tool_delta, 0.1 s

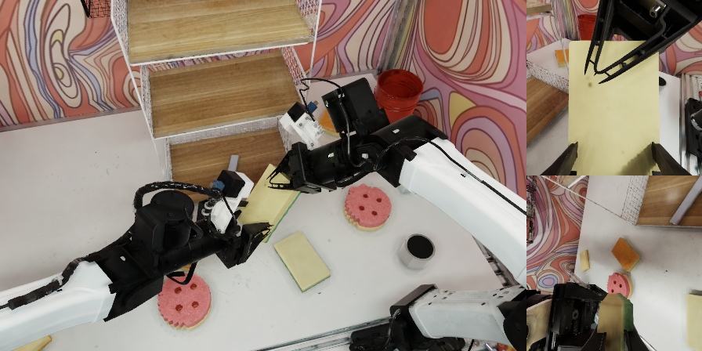R 15 548 387, -79 61 9, 60 73 33, 10. L -14 585 341, 77 34 55, 61 -12 -78, 57. Camera 789, 0 81 59, 100 1 0

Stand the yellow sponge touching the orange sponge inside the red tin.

R505500501500502499490 L498502500499499500460
